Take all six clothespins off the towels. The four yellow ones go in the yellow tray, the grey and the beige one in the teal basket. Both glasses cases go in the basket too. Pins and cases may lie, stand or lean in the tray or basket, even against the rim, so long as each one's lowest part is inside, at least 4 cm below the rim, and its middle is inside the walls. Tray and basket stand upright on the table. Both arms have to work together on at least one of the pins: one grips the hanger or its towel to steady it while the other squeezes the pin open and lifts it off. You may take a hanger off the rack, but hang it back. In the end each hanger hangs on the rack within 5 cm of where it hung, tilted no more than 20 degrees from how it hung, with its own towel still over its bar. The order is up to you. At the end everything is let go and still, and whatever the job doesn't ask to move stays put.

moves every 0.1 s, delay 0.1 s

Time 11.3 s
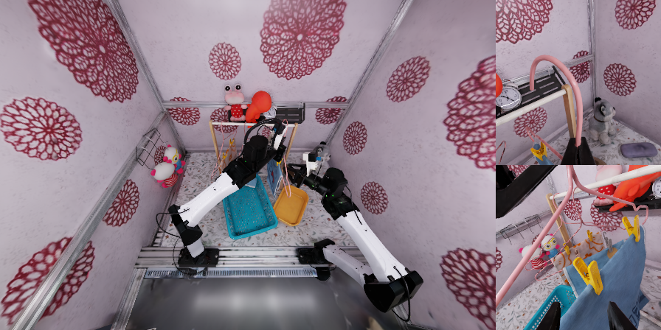C551 R541631350427507568567528569040 L536601364567503574574510433004

L501504501
L502504501
L502504501
L502504501
L501504501
L501503501
L502503501
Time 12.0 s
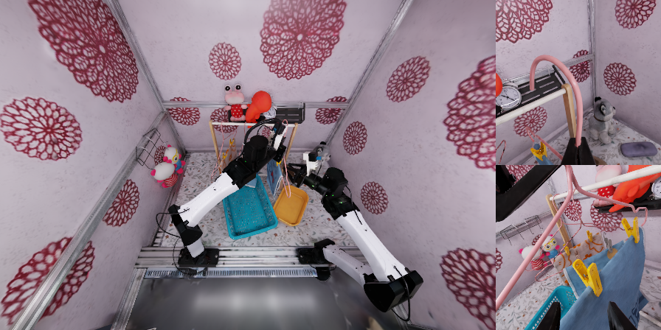C551 R541631350427507568567529569040 L536601364567503574574510433004

L502502500
L502502500
L501502501
L501501501
hold
R495501508500498500500 L502501500
R490501516501495501500
R487502521501493501500
R485501520502492502500
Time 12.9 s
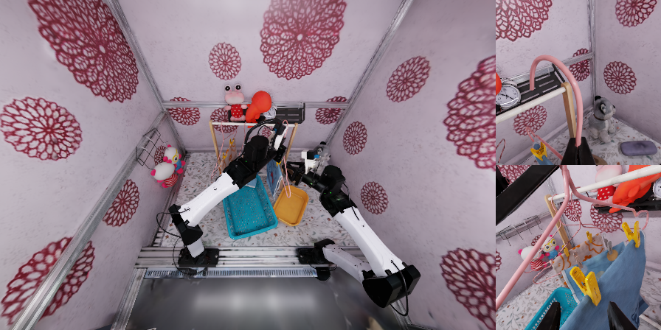C551 R539632355426508566565529570040 L537602365567504574574510433004

R490496510503494502500
R494492502503495502500
R492492501503497502500
R487493505502498501500
